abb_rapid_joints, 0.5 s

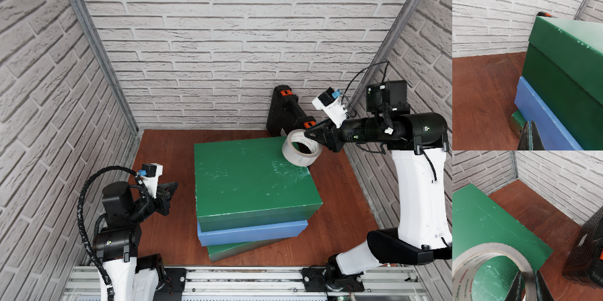R joints 8 89 130 -86 -34 -28, 300 -171 448, 51 63 -59, 77 -64 -2, 16. L joints 12 31 44 -40 43 3, 217 231 290, 78 -53 -34, -47 -85 25, 0. Camera -121 73 883, 63 -1 -78, 0 -100 1
T_ROB_R: MoveAbsJ [8.0,88.6,129.7,-85.7,-33.6,-27.6], vmax, fine, tool0;
T_ROB_R: g_MoveTo 15.5;
T_ROB_L: MoveAbsJ [11.8,30.9,44.5,-40.1,42.5,3.3], vmax, fine, tool0;
T_ROB_L: g_MoveTo 0.0;

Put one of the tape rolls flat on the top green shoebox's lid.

T_ROB_R: MoveAbsJ [25.7,90.7,133.7,-84.8,-18.2,-15.6], vmax, fine, tool0;
T_ROB_R: g_MoveTo 8.5;
